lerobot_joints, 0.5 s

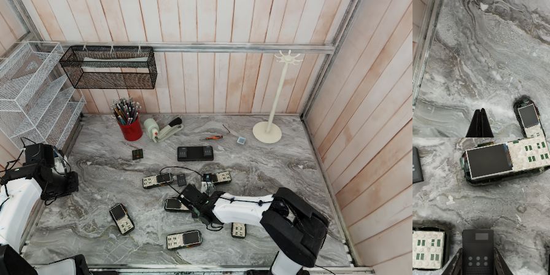R joints 55 95 48 -24 25 51, 247 -80 31, 51 0 -86, -2 -100 -1, 35. L joints 16 70 56 -54 0 -1, 262 384 140, 35 11 -93, 29 -96 0, 0. Camera -120 -73 870, 64 -1 -77, -1 -100 0
{"right_j1.pos": 54.8, "right_j2.pos": 94.8, "right_j3.pos": 48.1, "right_j4.pos": -23.8, "right_j5.pos": 25.4, "right_j6.pos": 51.3, "right_grip.pos": 37, "left_j1.pos": 15.8, "left_j2.pos": 70.0, "left_j3.pos": 55.7, "left_j4.pos": -53.6, "left_j5.pos": 0.4, "left_j6.pos": -0.5, "left_grip.pos": 0}

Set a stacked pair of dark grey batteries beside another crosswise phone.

{"right_j1.pos": 54.6, "right_j2.pos": 99.5, "right_j3.pos": 50.6, "right_j4.pos": -23.4, "right_j5.pos": 25.9, "right_j6.pos": 52.6, "right_grip.pos": 31, "left_j1.pos": 15.8, "left_j2.pos": 70.0, "left_j3.pos": 55.7, "left_j4.pos": -53.6, "left_j5.pos": 0.4, "left_j6.pos": -0.5, "left_grip.pos": 0}
